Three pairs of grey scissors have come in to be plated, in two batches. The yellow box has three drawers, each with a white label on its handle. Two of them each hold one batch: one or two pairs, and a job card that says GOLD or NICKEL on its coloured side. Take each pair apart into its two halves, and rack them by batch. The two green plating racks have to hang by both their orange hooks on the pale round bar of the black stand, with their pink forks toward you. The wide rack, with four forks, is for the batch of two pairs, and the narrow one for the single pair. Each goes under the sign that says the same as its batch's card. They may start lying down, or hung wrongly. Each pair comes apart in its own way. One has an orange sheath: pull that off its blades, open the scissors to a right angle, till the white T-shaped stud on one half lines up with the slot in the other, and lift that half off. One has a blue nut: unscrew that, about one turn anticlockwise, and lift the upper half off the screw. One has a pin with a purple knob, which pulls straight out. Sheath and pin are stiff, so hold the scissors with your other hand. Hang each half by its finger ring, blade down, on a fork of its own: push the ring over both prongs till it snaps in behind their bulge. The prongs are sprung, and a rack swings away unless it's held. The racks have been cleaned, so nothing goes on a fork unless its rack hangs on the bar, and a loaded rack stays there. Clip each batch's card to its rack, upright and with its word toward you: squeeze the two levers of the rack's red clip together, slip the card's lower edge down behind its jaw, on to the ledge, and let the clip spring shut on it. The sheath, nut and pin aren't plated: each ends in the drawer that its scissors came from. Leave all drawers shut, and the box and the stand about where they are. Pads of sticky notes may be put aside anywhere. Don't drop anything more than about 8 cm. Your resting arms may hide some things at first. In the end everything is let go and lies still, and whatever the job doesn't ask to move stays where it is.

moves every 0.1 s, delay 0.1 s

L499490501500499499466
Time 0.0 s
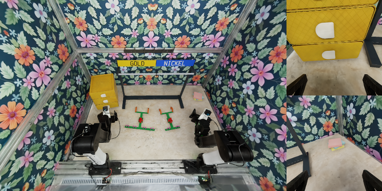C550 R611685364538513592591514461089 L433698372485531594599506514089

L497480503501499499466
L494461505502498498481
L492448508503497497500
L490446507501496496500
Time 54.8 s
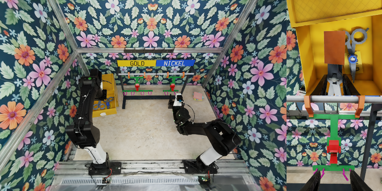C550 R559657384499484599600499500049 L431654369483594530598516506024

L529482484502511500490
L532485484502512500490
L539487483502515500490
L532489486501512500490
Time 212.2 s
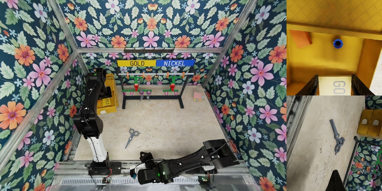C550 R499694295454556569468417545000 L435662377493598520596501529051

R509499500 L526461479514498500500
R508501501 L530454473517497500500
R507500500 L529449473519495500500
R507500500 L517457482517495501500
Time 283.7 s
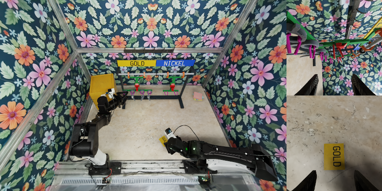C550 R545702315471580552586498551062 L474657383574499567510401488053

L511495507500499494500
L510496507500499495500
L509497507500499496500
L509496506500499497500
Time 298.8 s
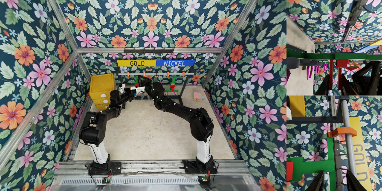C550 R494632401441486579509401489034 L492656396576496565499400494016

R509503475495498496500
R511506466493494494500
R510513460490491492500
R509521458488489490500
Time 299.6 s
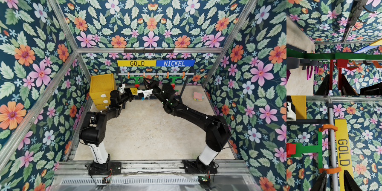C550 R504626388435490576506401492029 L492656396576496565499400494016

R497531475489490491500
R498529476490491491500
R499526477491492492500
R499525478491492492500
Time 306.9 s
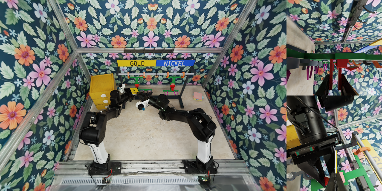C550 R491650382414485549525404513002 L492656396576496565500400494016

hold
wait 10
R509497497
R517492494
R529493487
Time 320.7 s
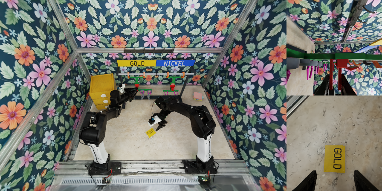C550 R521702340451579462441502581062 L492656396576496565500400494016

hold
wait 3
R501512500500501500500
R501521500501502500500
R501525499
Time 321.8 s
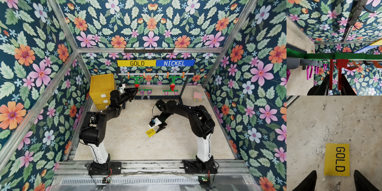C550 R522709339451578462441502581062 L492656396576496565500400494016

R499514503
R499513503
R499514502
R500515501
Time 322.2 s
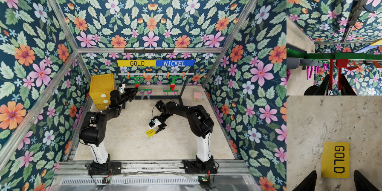C550 R522712339450578463442501581062 L492656396576496565500400494016

R500514500
R500511500
R500508501
R500506501
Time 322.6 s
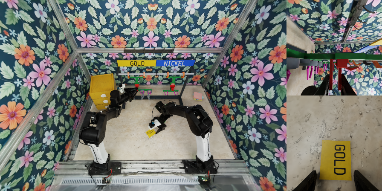C550 R522714339450578463442501581062 L492656396576496565500400494016

R500506500
R500506500
R500506500
R501505500
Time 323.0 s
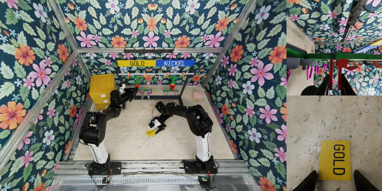C550 R521715339450578464442501582062 L492656396576496565500400494016

R501503500
R501502500
R501502500
R501502500
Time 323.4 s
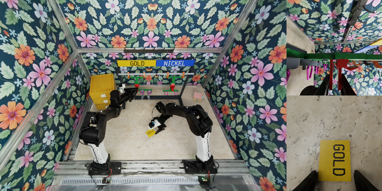C550 R521715339449578464443501582062 L492656396576496565500400494016

R501502500
R501502500
R501502500
R501502500
R501502500
R501502500
R501502500
R501502500501500499483
R501502500501500499483
R502502498500500499490
R504501498499500498494
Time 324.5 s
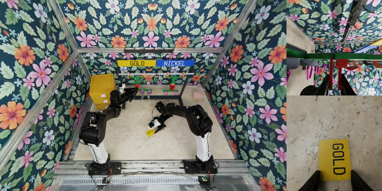C550 R521716340448578465443500582051 L492656396576496565500400494016

R503501498499500498494
R504502498500500498494
R503501498500500498504
R503501498
R503501498
R504501499
R504502499
R504501499
R503501498
R503501498
R504487498
R504472499
R503452502506502500500
R499433507513503503500
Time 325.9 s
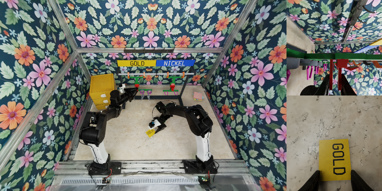C550 R522715339450579464444502583051 L492656396576496565500400494016

R494421514521505508500
R491421516525506510500
R491430514525507510500
R492438512526507510500
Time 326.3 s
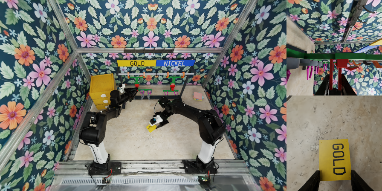C550 R522696343446582482449485585051 L492656396576496565500400494016

R492442512526507510500
R492441515528507511500
R491440517529506512500
R491440517530506513500
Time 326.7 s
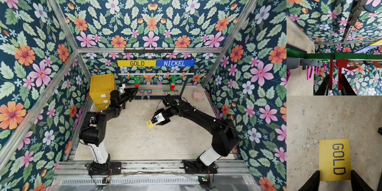C550 R522685344442581501455467583051 L492656396576496565500400494016

R490440517531506513500
R490439517531507513500
R490437519532507513500
R490436520533507514500
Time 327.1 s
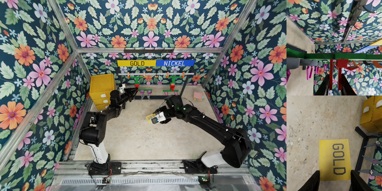C550 R522672348437573526464443574051 L492656396576496565500400494016

R491435520533507514500
R490434520533507514500
R490432521534507515500
R489430521535507515500
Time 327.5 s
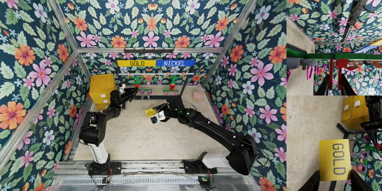C550 R520663352436560547472424559051 L492656396576496565500400494016

R490428522536507515500
R489424522537507515500
R489422523538507516500
R488420523538507516500
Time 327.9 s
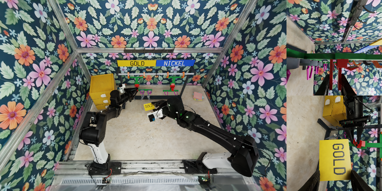C550 R517654358436542564482411541051 L492656396576496565500400494016

R487420524537507515500
R486422525536507514500
R484431526532505513500
R482433526528504512500
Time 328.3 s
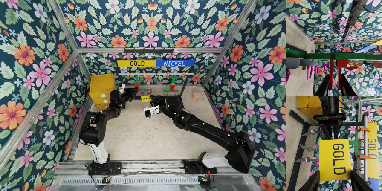C550 R513645366438521576489402519051 L492656396576496565500400494016

R480436524523502512500
R480440523519501511500
R481446522516500511500
R481452522514500509500
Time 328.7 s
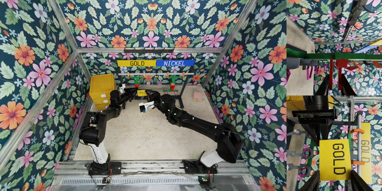C550 R507642374440512579492401509051 L492656396576496565500400494016

R488454514513500509500
R489455512512499508500
R490455511512499508500
R488454513512499508500
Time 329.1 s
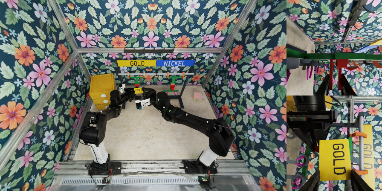C550 R501642380440510579493401507051 L492656396576496565500400494016

R492457509512499508500
R494458507511499507500
R494459506511499507500
R493459506511499507500
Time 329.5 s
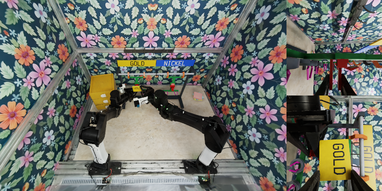C550 R498642384440508579494400506051 L492656396576496565500400494016

R494460506511499507500
R494459506511499507500
R494458506511499507500
R495457505511499507500
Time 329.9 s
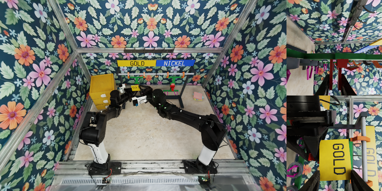C550 R496643386440508579494400506051 L492656396576496565500400494016

R498457502511499507500
R499457500511499507500
R500457499510499507500
R500457499510499507500
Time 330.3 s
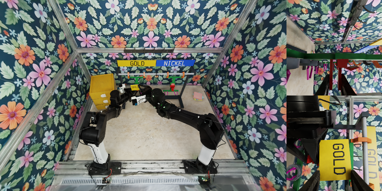C550 R495643387440508579494400506051 L492656396576496565500400494016

R500457499510499507500
R500461499510499506500
R501472498507499504500
R502483498504499502500
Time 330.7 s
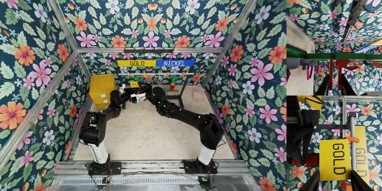C550 R495636388440501580498400500051 L492656396576496565500400494016

R501490498
R501492497
R501493497
R501494497
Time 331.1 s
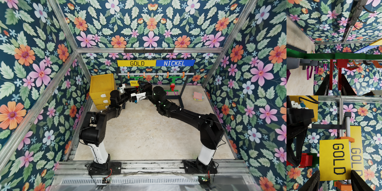C550 R495634388439499579498400498051 L492656396576496565500400494016

R501495498
R501497499
hold
R500502500
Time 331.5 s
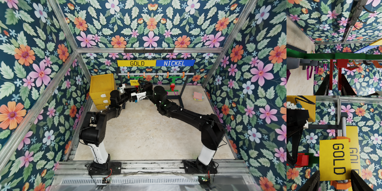C550 R495632387439497579500400496051 L492656396576496565500400494016

R500503500
R500503500
R500502500
R500503500
R500502500
R500502500
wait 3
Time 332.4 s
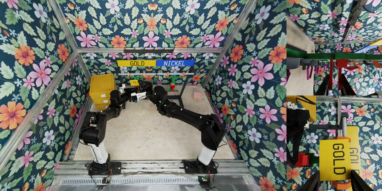C550 R495632387439498579499400497051 L492656396576496565500400494016

R500506508500500501500
R501511515501500502500
R501515521501500503500
R499519524501500504500
R495523523499499503500
R493519516499499503500
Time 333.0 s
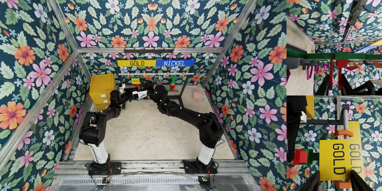C550 R497634392440496580501400495051 L492656396576496565500400494016

R494512513500498503500
R495509512500499503500
R495510513500499503500
R495513512
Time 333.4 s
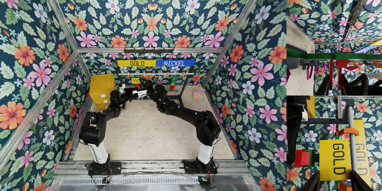C550 R497635395440495579502400495051 L492656396576496565500400494016

R495515512
R495514513
R495513515
R496513512
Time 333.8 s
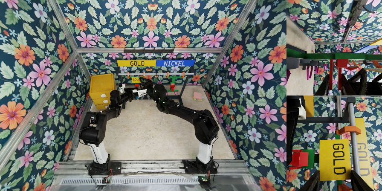C550 R497635397440494579503400494051 L492656396576496565500400494016

R495515509
R495516506
R495515506
R495516506
R495515506
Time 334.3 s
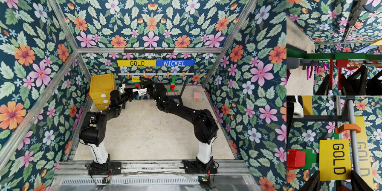C550 R497635399440493579504400494051 L492656396576496565500400494016

R496514505
R498508503
hold
R501496500
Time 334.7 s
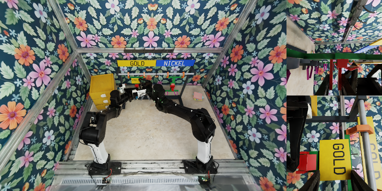C550 R496640400439495579503400497051 L492656396576496565500400494016

R501497500
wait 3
R501504500
R503509500
R503509499
R504513501
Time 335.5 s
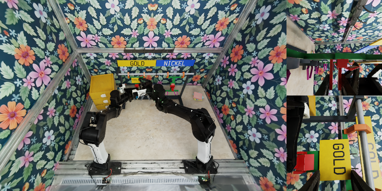C550 R496639400439494579504400496051 L492656396576496565500400494016

R505515502
R505518502
R504520502
R503523502
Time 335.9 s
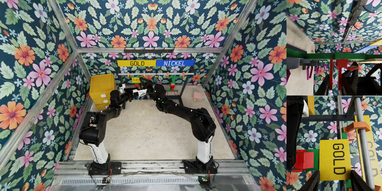C550 R497639401439492579506400494051 L492656396576496565500400494016

R502525502497500498500
R503524502497500498500
R502523502497501497500
R502522501496501497500
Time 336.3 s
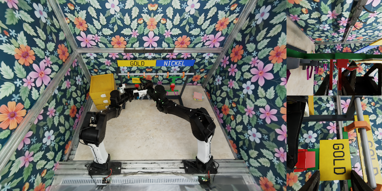C550 R497640401438490578507400493051 L492656396576496565500400494016

R501522501496501497500
R501522501496501497500
R502522501496501497500
R501520501496501497500
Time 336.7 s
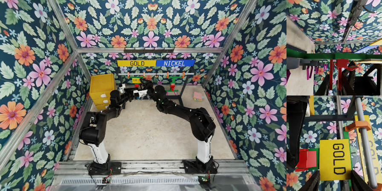C550 R497641401438491578506400493051 L492656396576496565500400494016

R501512501498501498500
R501504501
R501502501
R501502501
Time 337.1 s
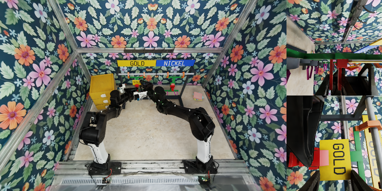C550 R497645401438494578505400495051 L492656396576496565500400494016

R501502501
R501502501
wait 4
L500501500500501500534
L500501500500501500534
L500499499501501501524
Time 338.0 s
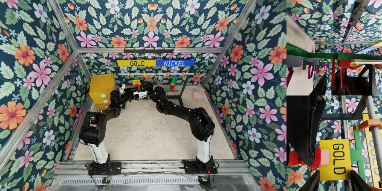C550 R498645401439493579505400495051 L492657396576497565499400496025

L501488499506502500500
L501488498507502500500
L501488498506502500500
L502489498506502500500
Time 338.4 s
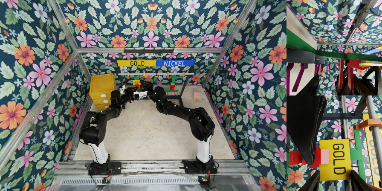C550 R498645401439494579505400495051 L492660396575500566499400501049

L502489499506502500500
L502489498506502500500
L502489499506501500500
L502490498505502500500
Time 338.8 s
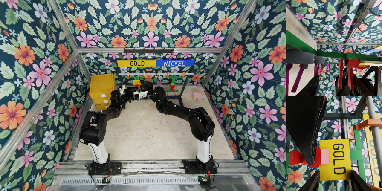C550 R498645401439494579505400495051 L492660396575500566499400500049

R499501499500499499521 L501491499504501500500
R500501499499500499521 L500492499503501500500
R499500499500500500514 L501494499
R500495499 L501495500
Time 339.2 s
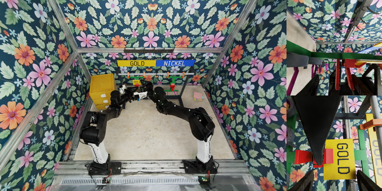C550 R498647401439496579503400497071 L492658396576498565500400497049

R500493499 L501496500
R500493499 L500496501
R500493499 L499496501
R500493499 L499496502
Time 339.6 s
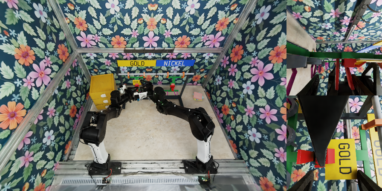C550 R498647401439496579503400497071 L493658395577498564500400497049

R500493500 L499496501
R500494500 L499496501
R500495500 L499497501
R500496500 L499498501
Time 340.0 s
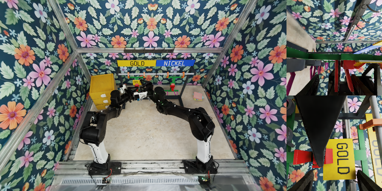C550 R498646401439495579504400496071 L493658395577498564500400497049

R500497500 L499497501
R500497500 L499498500
R500498500 L499498500
R500498500 L499498500
R500498500
R500498500
R501498500
R501498500
R501498500
R500498500
R500498500
hold
R500498500
R500498500
R500498500
R501498500
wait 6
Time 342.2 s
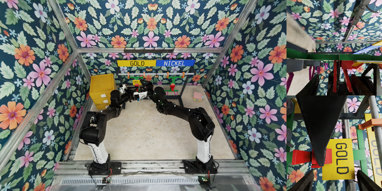C550 R498646401439494579504400496071 L492657396577498564500400497049

hold
R507498491 L489501491
R514499482 L479501482
R519500474 L469504473500499502500
R521499472 L465505470501499503500
R519498475 L470507471501501504500
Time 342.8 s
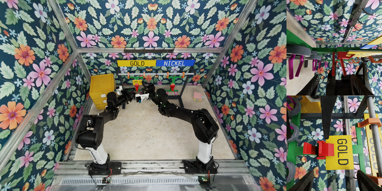C550 R502647396439495579503400497071 L485657391575498566500400497049

R513500484 L473513470502500510505
R507502492 L474518469501498515505
R503503496 L478521472500498516500
R502505497 L476525473500496519500
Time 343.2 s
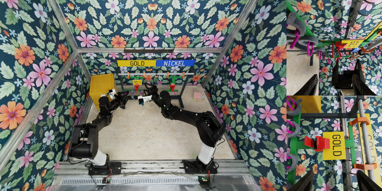C550 R505645392439493579504400495071 L475656381572500569508401492054

R502506497 L473533474498495521500
R502506497 L477535478496496518500
R502505497 L476535479496495520500
R501501498 L474537478497494522500
